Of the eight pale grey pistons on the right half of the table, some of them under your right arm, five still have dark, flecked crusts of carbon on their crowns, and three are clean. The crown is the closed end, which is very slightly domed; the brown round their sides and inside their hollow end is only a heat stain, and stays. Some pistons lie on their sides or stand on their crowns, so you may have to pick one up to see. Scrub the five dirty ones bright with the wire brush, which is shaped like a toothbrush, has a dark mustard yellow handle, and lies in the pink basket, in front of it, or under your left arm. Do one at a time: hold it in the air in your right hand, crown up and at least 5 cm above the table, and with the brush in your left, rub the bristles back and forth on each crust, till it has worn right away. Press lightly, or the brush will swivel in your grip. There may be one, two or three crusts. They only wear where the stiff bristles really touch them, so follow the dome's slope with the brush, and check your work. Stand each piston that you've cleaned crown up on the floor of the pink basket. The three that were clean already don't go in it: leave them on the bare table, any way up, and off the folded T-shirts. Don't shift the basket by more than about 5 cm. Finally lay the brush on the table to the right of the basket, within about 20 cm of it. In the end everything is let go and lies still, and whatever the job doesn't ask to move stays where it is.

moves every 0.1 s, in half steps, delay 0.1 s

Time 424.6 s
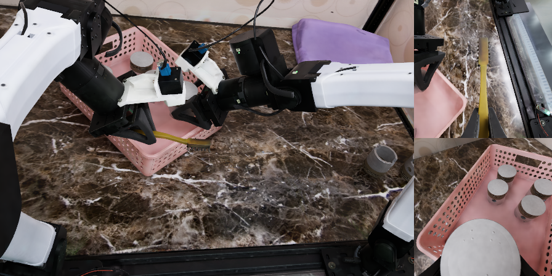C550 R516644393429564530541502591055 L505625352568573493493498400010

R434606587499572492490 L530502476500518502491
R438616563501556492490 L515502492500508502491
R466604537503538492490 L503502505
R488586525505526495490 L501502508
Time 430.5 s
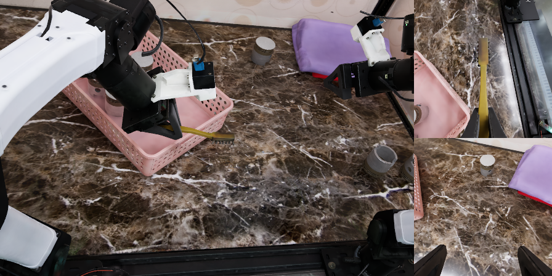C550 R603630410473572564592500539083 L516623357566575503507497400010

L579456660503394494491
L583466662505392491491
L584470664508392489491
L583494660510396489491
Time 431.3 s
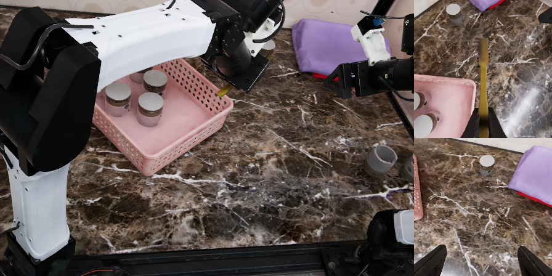C550 R603630410473572564592500539083 L546623394541576550579497439010

L561576629512412498491
L572572628520422491491
L576576625522430485491
L556604599522442489491
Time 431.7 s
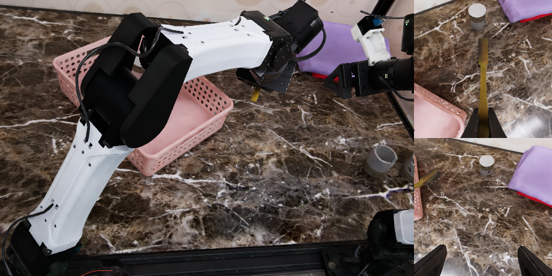C550 R604630410473572564592500539083 L561636412521575563596498471010

L539626579519454493491
L511642546512466500491
L501642533510474503491
L494612523510482503491
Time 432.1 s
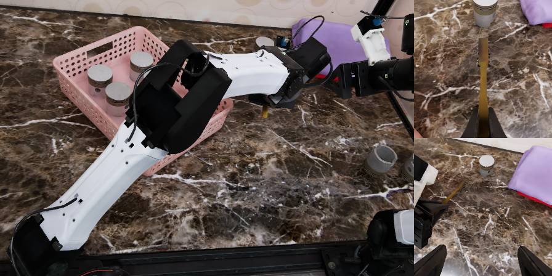C550 R604630410473572564592500539083 L569656420510573568599497488010

L488594514509486505491
L482574509507488507491
L483562507507490507491
L482548509507490507491
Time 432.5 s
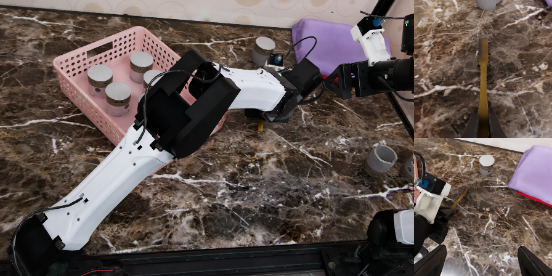C550 R604630410473572564592500539083 L570667421508572569600497492010

L481542507505492507491
L481538507505492509491
L481538505505492509491
L481538505505492509491
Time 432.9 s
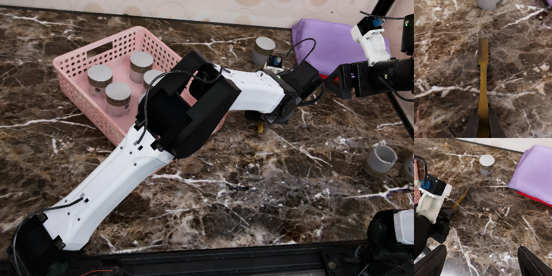C550 R604630410473572564592500539083 L570668422508572569600496492010

L481538505505492509491
L481536503503494509527
L488524502501496506527
L490514500499498504520
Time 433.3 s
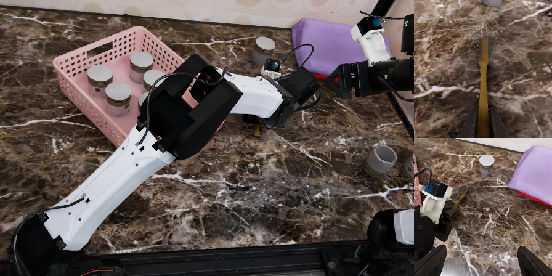C550 R604631410473572564592500539083 L569671422505570571600499494025

L490514499
L476494486490498513500
L464476472483500522500
L471414477485500516500
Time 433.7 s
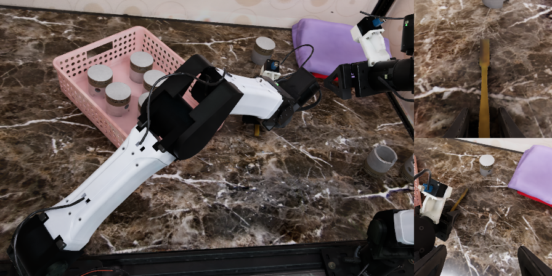C550 R604631410473572564592500539083 L568671422504570572600500495035

L482354485493500507500
L479306479501500496510
L474270470510500485510
L452266444511500483520
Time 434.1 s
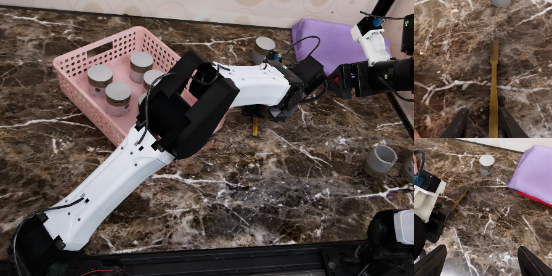C550 R604631410473572564592500539083 L564661420497574567600507496042

L437284424510502485515
L451358436505502491508
L474420460503502494500
L493464483
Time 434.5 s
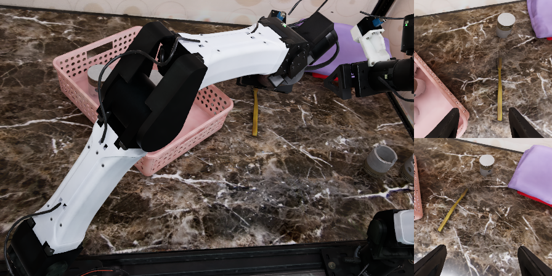C550 R604631410473572564592500539083 L557633411502571571600501496059

L494484487
L498478490
L499474492
L501472492
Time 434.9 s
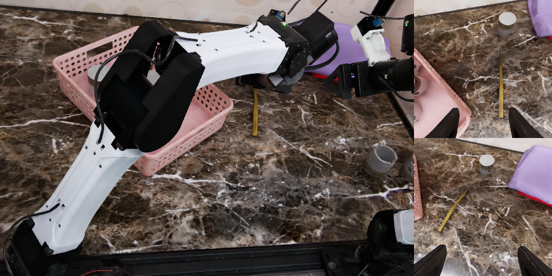C550 R604631410473572564592500539083 L556634410501571570600502496059

L501472494
L501472496
L500474498503500494500
L502480500
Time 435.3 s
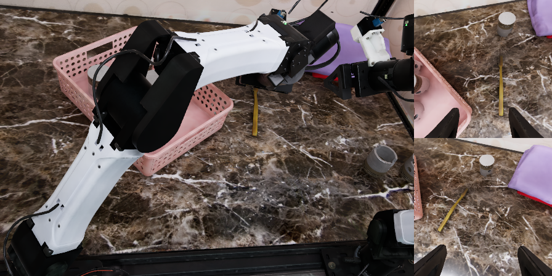C550 R604631410473572564592500539083 L556632410502571570600502496059

L504492501
L504500503
L504500503
L506500503
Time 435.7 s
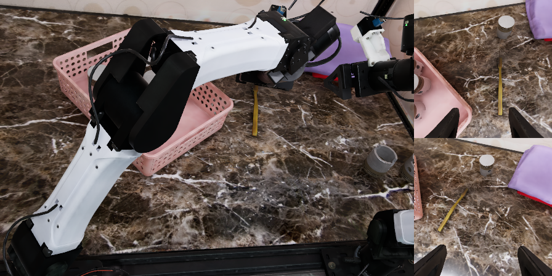C550 R604631410473572564592500539083 L556630409502571571600501496059

L506498503
L504500503
L502504500
L500510500
L500510500
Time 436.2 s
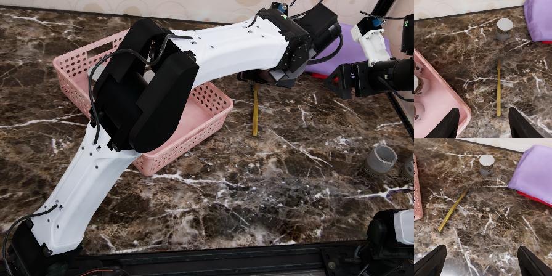C550 R604631410473572564592500539083 L556629410503570571600500496059

L500510500
L500510500
L500508500
L500508500
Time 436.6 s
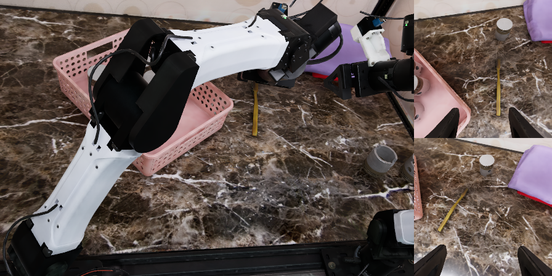C550 R604631410473572564592500539083 L556629410503570571600499496059

L500508500
L500508500
L500508500
L500508500
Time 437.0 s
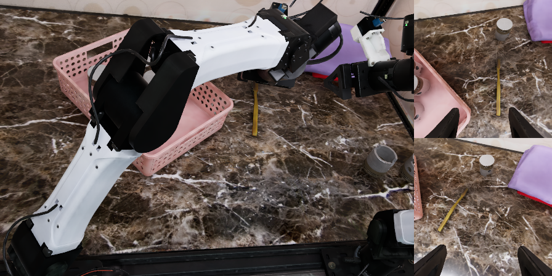C550 R604631410473572564592500539083 L556629410503570571600499496059

L500508500
L500508500
L500508500
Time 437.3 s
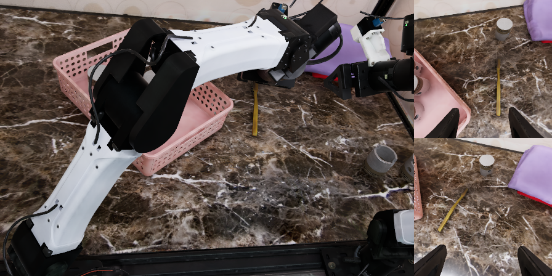C550 R604631410473572564592500539083 L556629410503570571600500496059

done
